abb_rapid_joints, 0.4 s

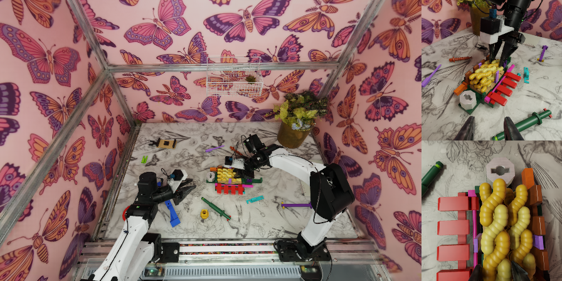R joints 29 102 72 -40 -25 -54, 310 -52 97, 6 53 -85, 100 -7 2, 26. L joints -5 44 20 -5 53 22, 220 150 180, 47 -84 -28, -87 -49 2, 32. Camera -120 61 885, 63 1 -78, -1 -100 -2
T_ROB_R: MoveAbsJ [28.5,102.1,72.0,-40.4,-25.1,-53.9], vmax, fine, tool0;
T_ROB_R: g_MoveTo 26.1;
T_ROB_L: MoveAbsJ [-4.6,44.5,20.3,-4.6,52.5,22.3], vmax, fine, tool0;
T_ROB_L: g_MoveTo 32.2;

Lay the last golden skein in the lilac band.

T_ROB_R: MoveAbsJ [28.3,102.5,72.3,-41.0,-25.3,-54.0], vmax, fine, tool0;
T_ROB_R: g_MoveTo 41.4;
T_ROB_L: g_MoveTo 31.3;
